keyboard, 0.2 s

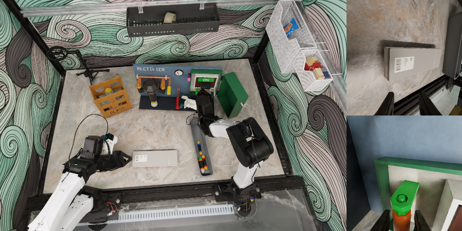R 135 878 569, 5 35 94, 2 -94 35, 30. L -211 896 245, 58 76 28, 78 -62 8, 35. Camera 992, -1 89 46, 100 1 0

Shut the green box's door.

R> d3 r6 s26 j1 x4 L> x1
